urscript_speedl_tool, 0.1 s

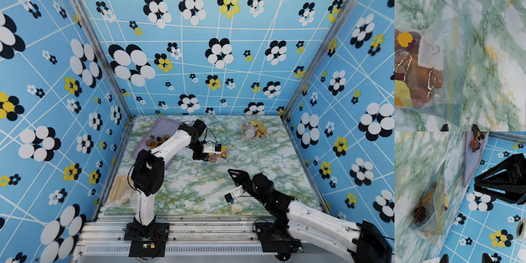R 162 737 343, -58 35 73, -40 -91 12, 29. L 46 763 439, 46 88 -7, -12 -2 -99, 20. Camera 886, 0 77 63, 100 1 0

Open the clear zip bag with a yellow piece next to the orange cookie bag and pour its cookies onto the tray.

speedl(in_tool([-0.008, 0.000, 0.004, 0.02, -0.05, -0.04]), a=5) # right
rq_move(179) # right
speedl(in_tool([0.000, 0.000, 0.000, 0.00, 0.00, 0.00]), a=5) # left
rq_move(197) # left
